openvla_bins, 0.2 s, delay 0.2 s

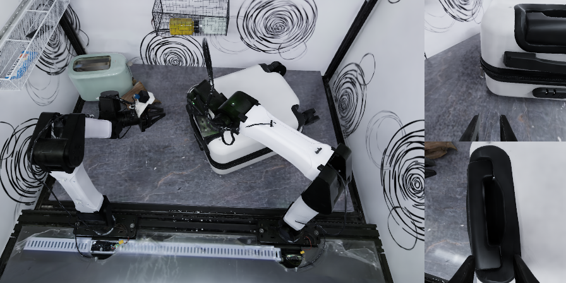R 2 -58 790, -13 -2 99, 95 -27 13, 44. L -193 -108 946, 88 -21 44, 42 77 -47, 22. Camera 894, 2 -51 -86

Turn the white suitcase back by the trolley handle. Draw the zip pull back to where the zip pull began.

129 129 126 129 127 128 123 128 128 128 128 128 128 64
